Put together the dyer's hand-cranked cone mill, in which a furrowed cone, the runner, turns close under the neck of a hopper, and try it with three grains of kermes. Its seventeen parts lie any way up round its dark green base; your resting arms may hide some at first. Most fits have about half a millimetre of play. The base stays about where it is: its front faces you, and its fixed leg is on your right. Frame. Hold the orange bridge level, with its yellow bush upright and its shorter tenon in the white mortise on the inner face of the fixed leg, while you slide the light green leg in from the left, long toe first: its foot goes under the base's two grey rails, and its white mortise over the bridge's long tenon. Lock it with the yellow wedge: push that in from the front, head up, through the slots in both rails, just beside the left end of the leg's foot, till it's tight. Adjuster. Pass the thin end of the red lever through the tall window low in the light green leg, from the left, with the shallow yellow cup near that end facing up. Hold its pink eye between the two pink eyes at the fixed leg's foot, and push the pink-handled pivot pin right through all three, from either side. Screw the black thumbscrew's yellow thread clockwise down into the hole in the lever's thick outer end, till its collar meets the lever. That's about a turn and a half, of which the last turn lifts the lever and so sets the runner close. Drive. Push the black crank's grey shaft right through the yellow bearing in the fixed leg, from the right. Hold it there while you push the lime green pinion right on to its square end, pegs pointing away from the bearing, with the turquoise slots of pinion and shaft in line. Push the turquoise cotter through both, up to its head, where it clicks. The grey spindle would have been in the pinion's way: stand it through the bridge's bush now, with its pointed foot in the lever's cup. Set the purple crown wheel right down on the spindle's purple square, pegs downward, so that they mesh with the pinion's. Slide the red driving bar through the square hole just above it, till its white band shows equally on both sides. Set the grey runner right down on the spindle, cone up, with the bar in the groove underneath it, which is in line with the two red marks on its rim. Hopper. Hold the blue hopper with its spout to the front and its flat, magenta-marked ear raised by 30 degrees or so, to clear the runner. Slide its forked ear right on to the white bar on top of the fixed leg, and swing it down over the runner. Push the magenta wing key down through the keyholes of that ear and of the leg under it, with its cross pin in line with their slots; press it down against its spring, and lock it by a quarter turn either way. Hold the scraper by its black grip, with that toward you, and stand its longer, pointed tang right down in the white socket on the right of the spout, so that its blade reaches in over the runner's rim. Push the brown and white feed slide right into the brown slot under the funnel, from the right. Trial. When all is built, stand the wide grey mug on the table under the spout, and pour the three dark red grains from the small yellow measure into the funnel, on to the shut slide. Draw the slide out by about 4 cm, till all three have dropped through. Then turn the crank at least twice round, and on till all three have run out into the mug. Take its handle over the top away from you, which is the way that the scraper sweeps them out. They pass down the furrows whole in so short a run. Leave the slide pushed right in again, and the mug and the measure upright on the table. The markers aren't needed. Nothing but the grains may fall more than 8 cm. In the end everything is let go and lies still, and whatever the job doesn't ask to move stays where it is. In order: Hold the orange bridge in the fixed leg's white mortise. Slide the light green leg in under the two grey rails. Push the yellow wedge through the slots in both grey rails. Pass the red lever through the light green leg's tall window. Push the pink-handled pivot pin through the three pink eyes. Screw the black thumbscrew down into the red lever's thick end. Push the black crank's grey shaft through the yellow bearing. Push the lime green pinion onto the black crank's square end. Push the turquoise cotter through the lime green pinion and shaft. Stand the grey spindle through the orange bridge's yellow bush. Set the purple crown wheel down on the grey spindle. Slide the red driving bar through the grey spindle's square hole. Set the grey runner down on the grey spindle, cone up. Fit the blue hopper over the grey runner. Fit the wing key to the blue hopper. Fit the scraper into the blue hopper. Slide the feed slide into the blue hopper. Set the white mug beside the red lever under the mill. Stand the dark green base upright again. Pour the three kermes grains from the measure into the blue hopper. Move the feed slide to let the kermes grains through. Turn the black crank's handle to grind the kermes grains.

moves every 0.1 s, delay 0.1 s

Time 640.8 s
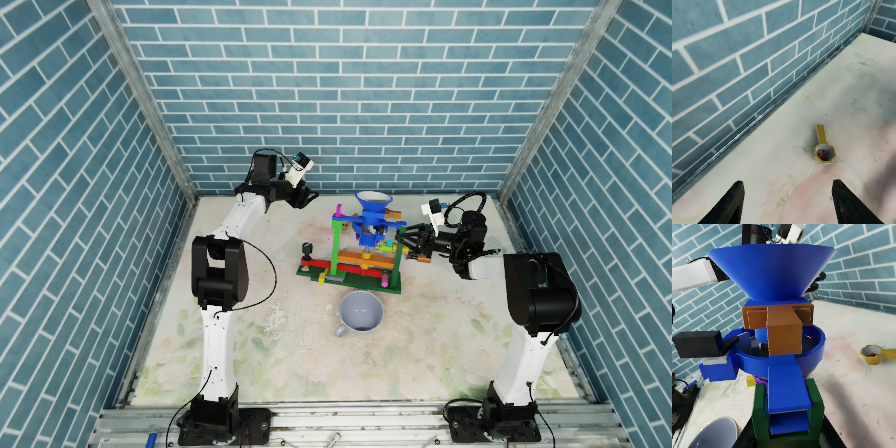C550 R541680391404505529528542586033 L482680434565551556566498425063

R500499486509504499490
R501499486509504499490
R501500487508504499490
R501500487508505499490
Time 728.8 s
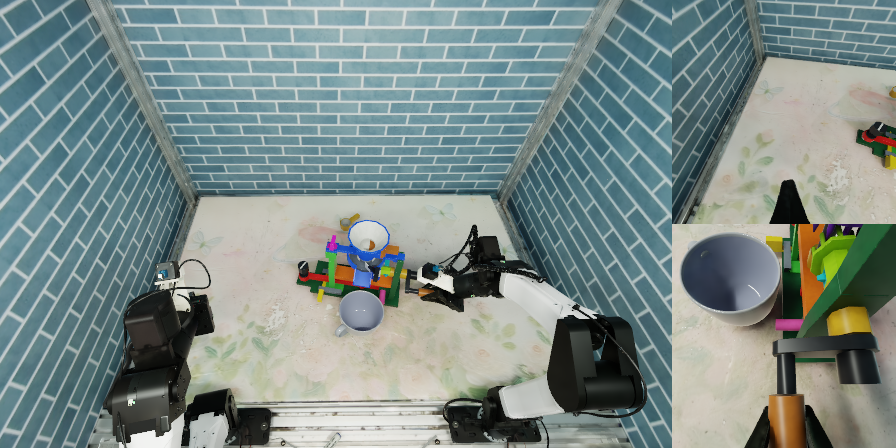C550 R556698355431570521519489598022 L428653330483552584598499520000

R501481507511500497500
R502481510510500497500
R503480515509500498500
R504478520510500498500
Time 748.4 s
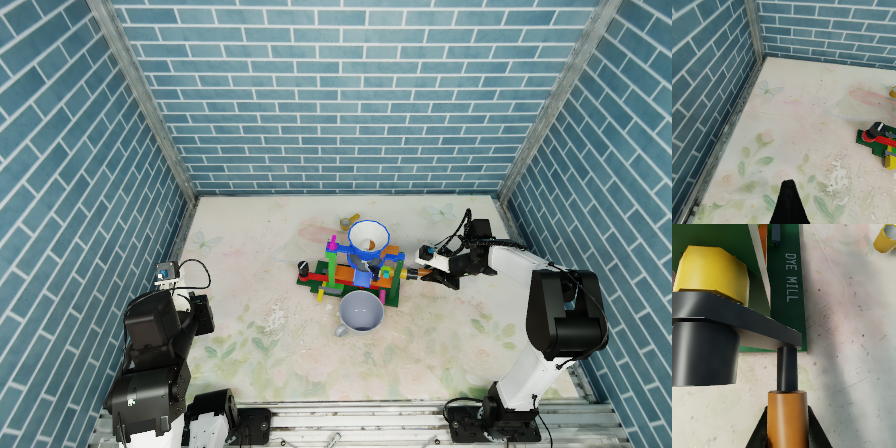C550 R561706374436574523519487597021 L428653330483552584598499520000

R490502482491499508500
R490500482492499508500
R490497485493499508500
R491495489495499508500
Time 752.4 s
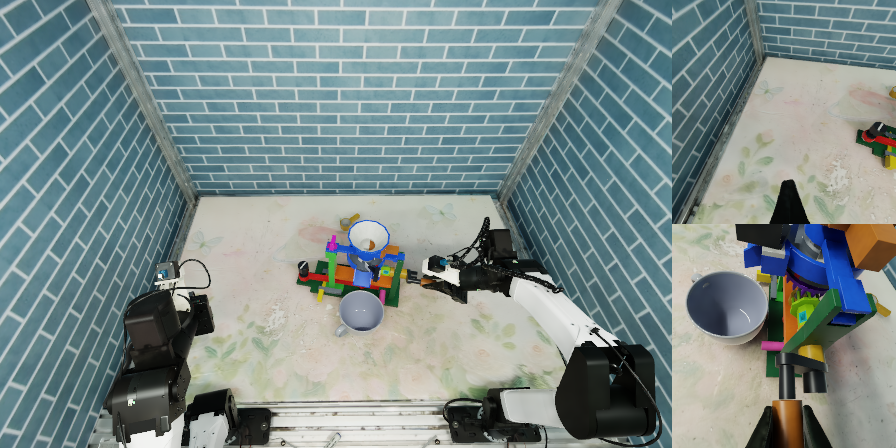C550 R555684358428562531519474595021 L428653330483552584598499520000

R513506530505503490500
R514509532503503491500
R514514533501503491500
R514518533500503492500
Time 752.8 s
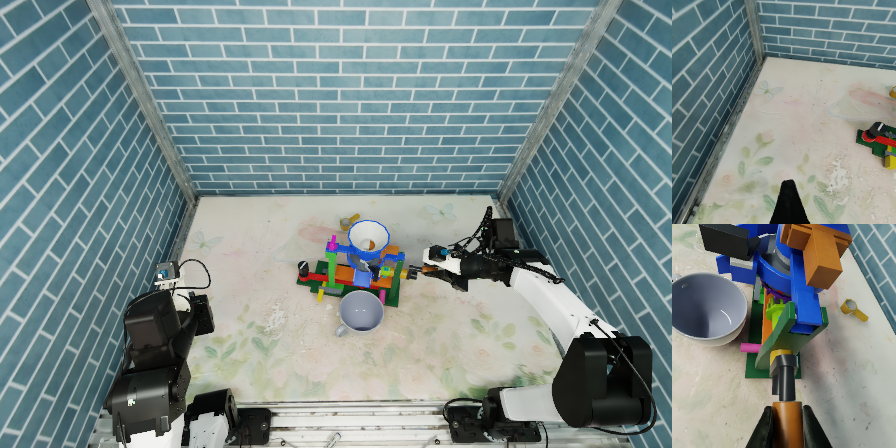C550 R556680365429562535518468593021 L428653330483552584598499520000

R514523530498503492500
R513527528497502493500
R512531525495502493500
R512534523494502494500
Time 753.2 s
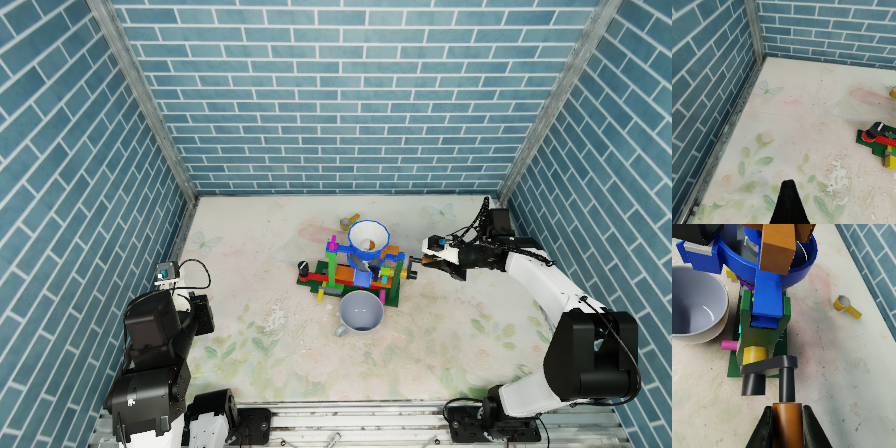C550 R557682372430563534518470594021 L428653330483552584598499520000

R511538518493502494500
R510540514492502494500
R509542509491502494500
R509544504489502495500
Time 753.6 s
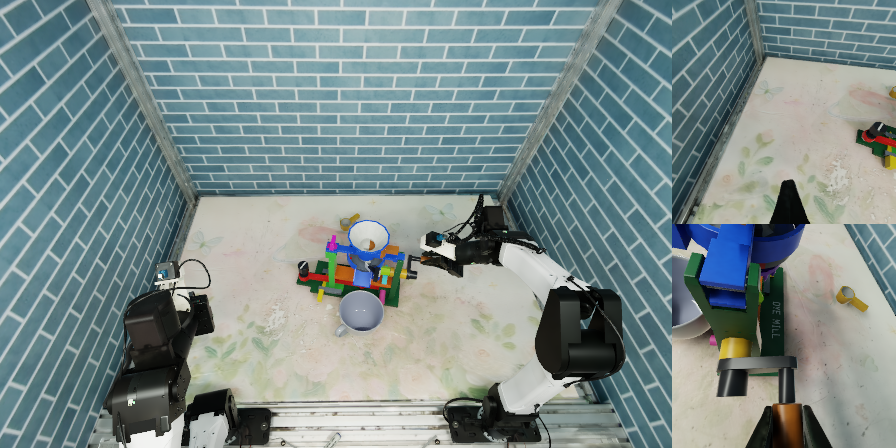C550 R558688376429564531518475595021 L428653330483552584598499520000

R508545499488502495500
R507546494487501495500
R505545488486501495500
R503544483486501495500
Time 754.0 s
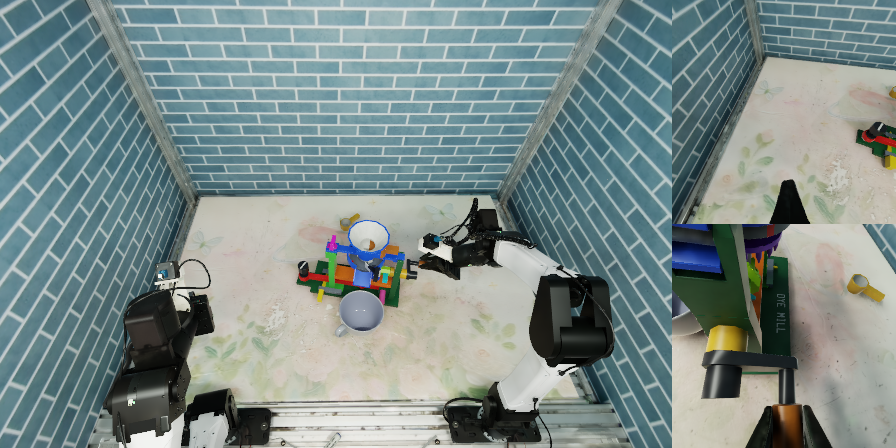C550 R558694377428565526518482597021 L428653330483552584598499520000

R504541483487501495500
R504541479487501495500
R504539478486501495500
R504539476486501495500
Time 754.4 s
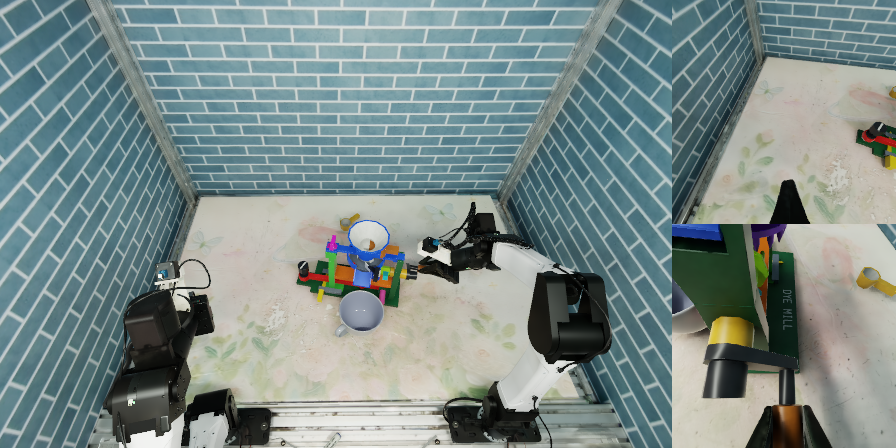C550 R558698375428565524518485597021 L428653330483552584598499520000

R504535478487501495500
R503534477487501495500
R503532476487501495500
R503530475487501494500
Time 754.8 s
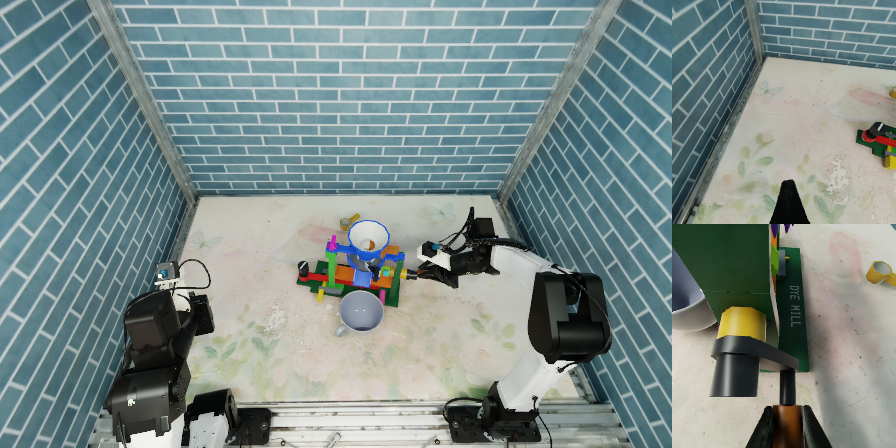C550 R557700373427565522518488598021 L428653330483552584598499520000

R503528478488501494500
R504526479489501494500
R504524479489501493500
R504524480490501493500
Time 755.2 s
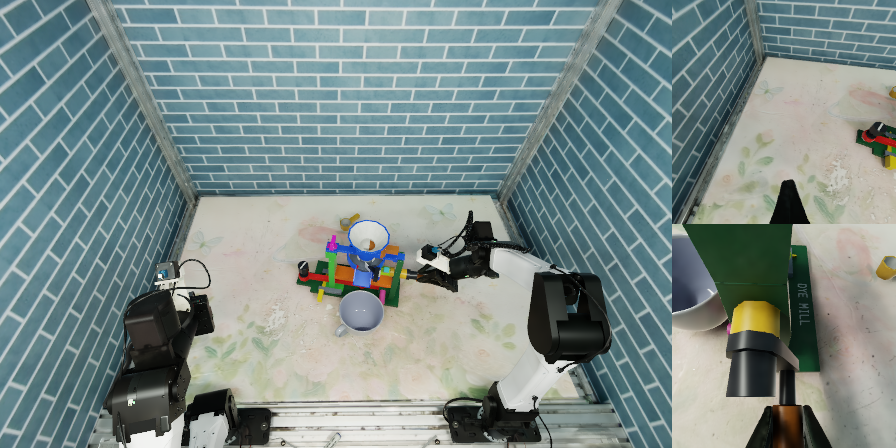C550 R557702371426565520518491598021 L428653330483552584598499520000

R505522482491501493500
R505522483491501493500
R505521484491501493500
R505521485491501493500
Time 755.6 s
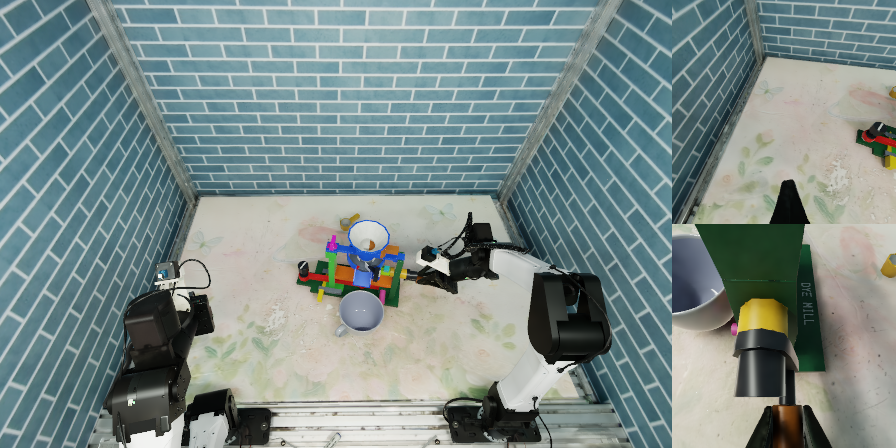C550 R557702370426565519518492598021 L428653330483552584598499520000

R505521485492501493500
R506520487493501493500
R507518490494501493500
R507517493495502493500
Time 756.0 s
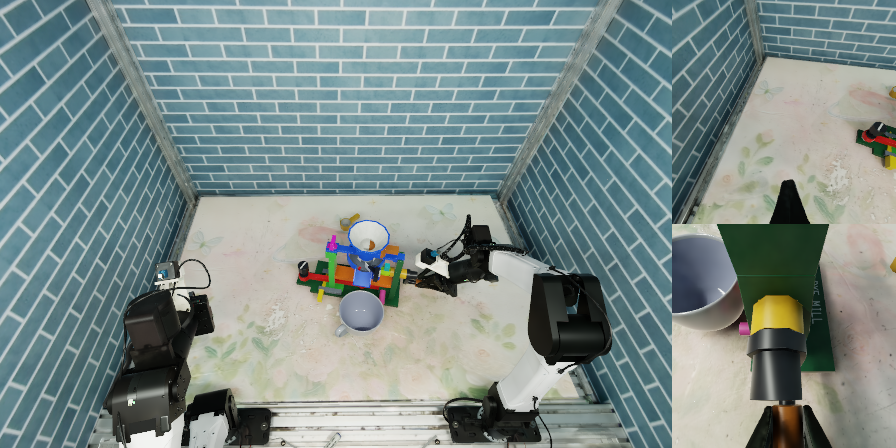C550 R556703368426565517518495598021 L428653330483552584598499520000

R507516494495502493500
R508515495496501493500
R508515496496501493500
R508515496496501493500
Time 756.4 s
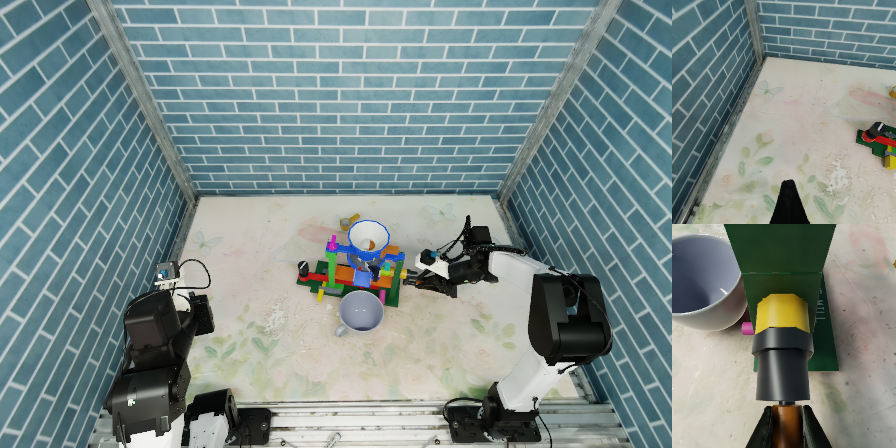C550 R556704367426565516518496598021 L428653330483552584598499520000

R508514497497501493500
R508514498497501493500
R508514498497501493500
R508514498497501493500
R508514498497501494500
R507513497497501494500
R507514496497501494500
R506513490496501494500
R505512485496501494500
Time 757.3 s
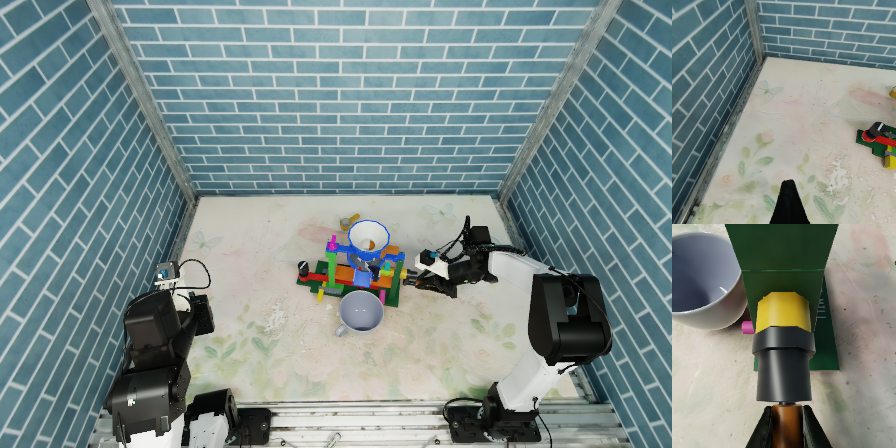C550 R556704367426566516518496598021 L428653330483552584598499520000

R504508479496501494500
R502505475497501495500
R502500475499501494500
R502497476500501495500
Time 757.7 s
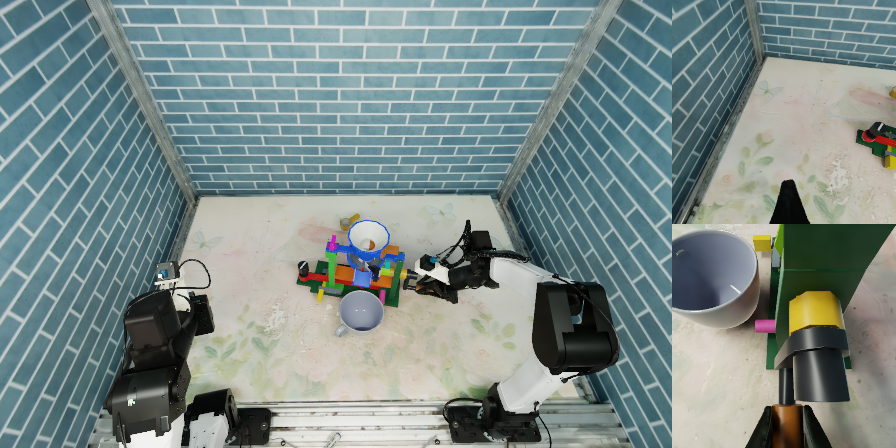C550 R555703362427567516518495598021 L428653330483552584598499520000

R502492480502501495500
R503489483503502495500
R503485487504502495500
R504482491506502496500
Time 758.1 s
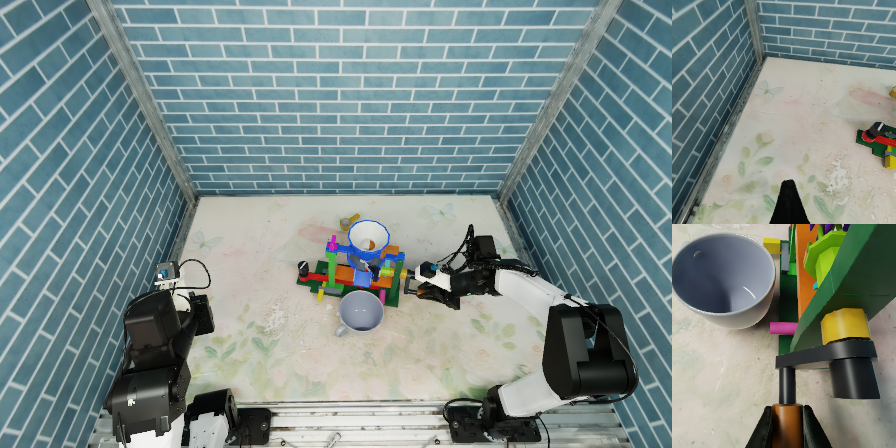C550 R555699357430568521517488598021 L428653330483552584598499520000

R505479497507502496500
R505477501509502497500
R506476507510502497500
R508474513511502497500
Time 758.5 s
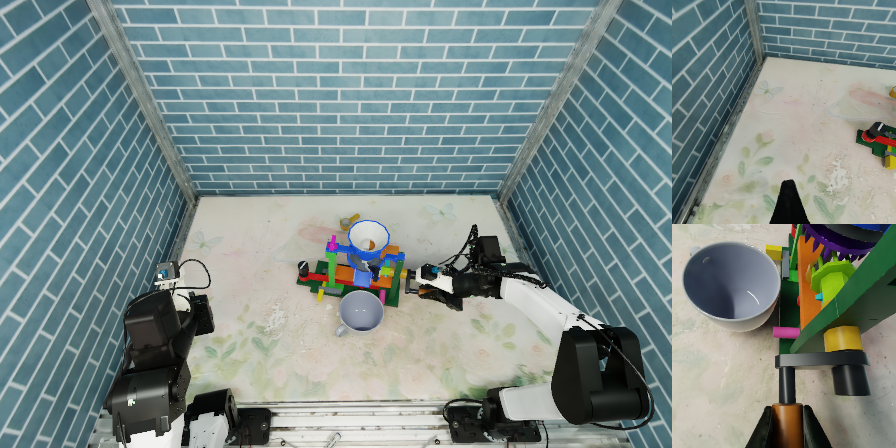C550 R554694355432568525517481597021 L428653330483552584598499520000

R508473519511502497500
R509470525512502497500
R510469532514502497500
R511470539515502497500
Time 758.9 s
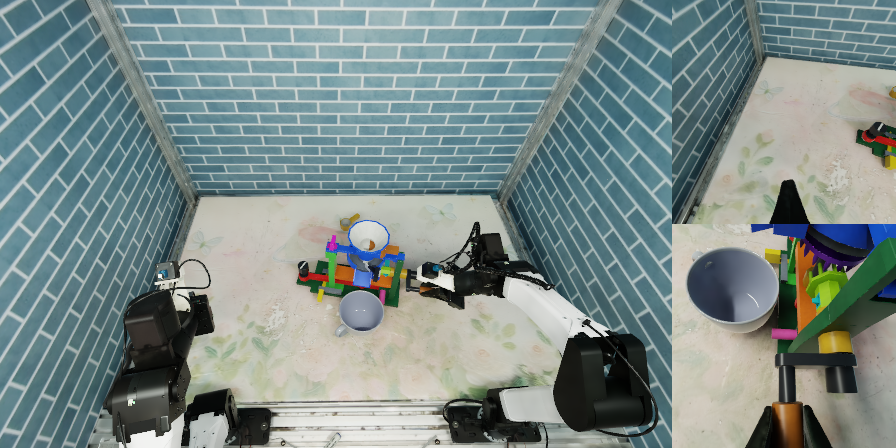C550 R555691355432569526517481597021 L428653330483552584598499520000

R513474546516502497500
R514476553517502498500
R515478559520502498500
R516479566523503497500
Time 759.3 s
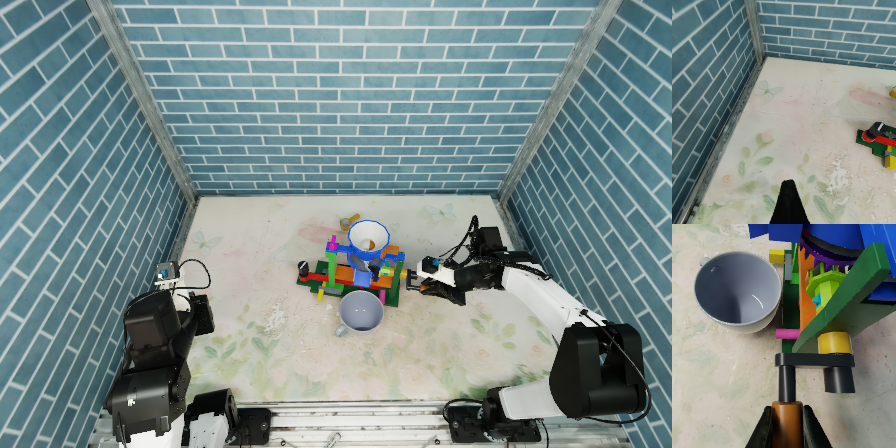C550 R555691355432571519516489598021 L428653330483552584598499520000

R517482571525503497500
R516480568527503497500
R516480570527503498500
R514474567529503498500
